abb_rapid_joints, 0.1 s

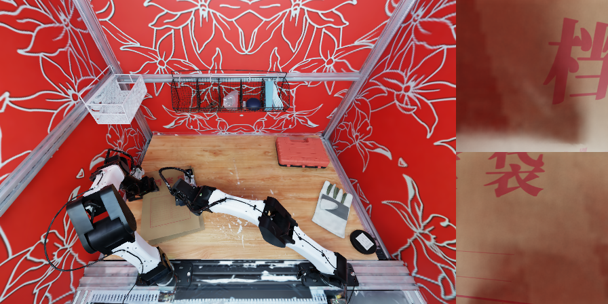R joints 67 148 130 -33 18 46, 306 258 57, 53 41 -74, 33 -91 -27, 76. L joints 32 100 71 -57 15 9, 302 431 72, 19 -19 -96, 34 -91 25, 77. Camera -59 63 787, 65 1 -76, 0 -100 -1
T_ROB_R: MoveAbsJ [67.3,147.5,130.1,-33.3,18.5,45.8], vmax, fine, tool0;
T_ROB_R: g_MoveTo 75.8;
T_ROB_L: MoveAbsJ [31.7,99.9,71.1,-57.2,14.9,9.0], vmax, fine, tool0;
T_ROB_L: g_MoveTo 77.0;

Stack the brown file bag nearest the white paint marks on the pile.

T_ROB_R: MoveAbsJ [68.0,147.8,128.6,-26.4,19.7,47.0], vmax, fine, tool0;
T_ROB_R: g_MoveTo 76.0;
T_ROB_L: MoveAbsJ [31.7,101.3,68.6,-54.6,20.0,11.4], vmax, fine, tool0;
T_ROB_L: g_MoveTo 76.1;
